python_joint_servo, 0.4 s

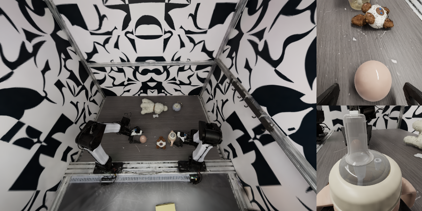R joints -13 103 15 10 -83 -78, 202 -181 53, 25 96 -12, 97 -25 1, 67. L joints -16 100 41 -17 53 77, 221 90 36, -14 -81 -57, -98 19 -2, 88. Camera -135 -57 893, 64 -1 -77, -2 -100 0
right.servo_j([-0.229, 1.794, 0.262, 0.182, -1.441, -1.358])
right.gripper.move(0.067)
left.servo_j([-0.281, 1.749, 0.708, -0.289, 0.932, 1.344])
left.gripper.move(0.088)

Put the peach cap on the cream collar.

right.servo_j([-0.227, 1.791, 0.255, 0.174, -1.443, -1.342])
right.gripper.move(0.056)
left.servo_j([-0.344, 1.794, 0.679, -0.140, 0.911, 1.226])
